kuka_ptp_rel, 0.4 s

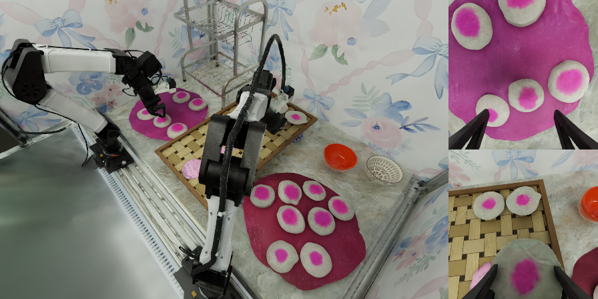R joints 31 116 95 -33 22 30, 478 -88 134, 65 -4 -75, -10 -99 -3, 66. L joints 4 66 43 -49 -1 15, 233 319 81, 28 2 -96, -19 -98 -8, 91. Camera -20 -375 672, 41 46 -79, 74 -67 0

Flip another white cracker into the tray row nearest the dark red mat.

R: PTP_REL {A1 0.01, A2 0.34, A3 0.60, A4 -0.80, A5 0.13, A6 0.12}
R: GRIP(54.1)
L: PTP_REL {A1 0.00, A2 0.05, A3 0.12, A4 -0.16, A5 -0.30, A6 0.17}
L: GRIP(92.1)
